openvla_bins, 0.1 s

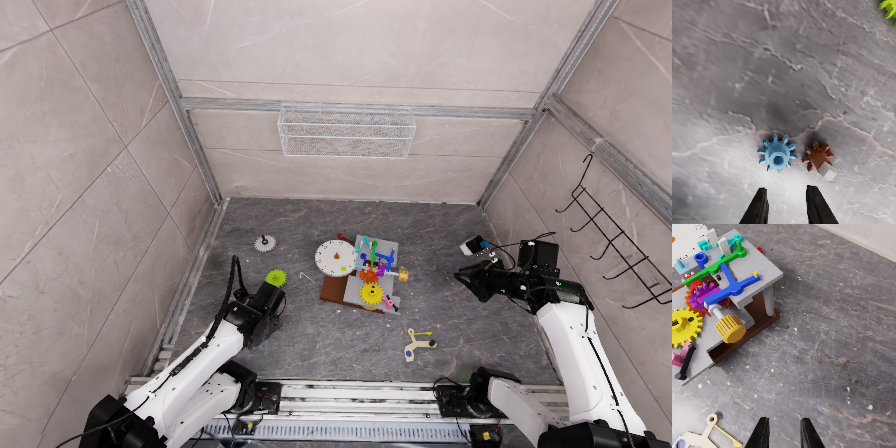R 334 134 725, -46 -1 89, 80 -45 41, 20. L -205 297 775, -12 39 91, 80 -51 32, 24. Camera 849, 3 -65 -76

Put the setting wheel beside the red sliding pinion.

128 128 128 128 128 128 53 128 129 130 129 126 129 66
